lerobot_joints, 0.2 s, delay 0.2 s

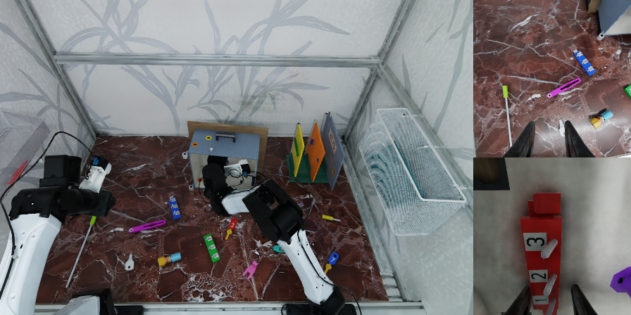R joints 42 136 83 53 49 89, 523 -7 153, 99 -13 -1, -1 -1 -100, 38. L joints 6 60 65 -64 9 13, 255 305 239, 53 -9 -85, -18 -98 -1, 31. Camera -151 -43 902, 65 -2 -76, -1 -100 2
{"right_j1.pos": 41.9, "right_j2.pos": 136.4, "right_j3.pos": 82.6, "right_j4.pos": 52.9, "right_j5.pos": 48.8, "right_j6.pos": 89.5, "right_grip.pos": 40, "left_j1.pos": 6.0, "left_j2.pos": 59.8, "left_j3.pos": 65.4, "left_j4.pos": -63.8, "left_j5.pos": 8.9, "left_j6.pos": 13.3, "left_grip.pos": 33}

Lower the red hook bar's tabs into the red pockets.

{"right_j1.pos": 43.8, "right_j2.pos": 134.4, "right_j3.pos": 78.5, "right_j4.pos": 56.4, "right_j5.pos": 50.8, "right_j6.pos": 89.2, "right_grip.pos": 40, "left_j1.pos": 6.0, "left_j2.pos": 59.8, "left_j3.pos": 65.4, "left_j4.pos": -63.8, "left_j5.pos": 8.9, "left_j6.pos": 13.3, "left_grip.pos": 33}
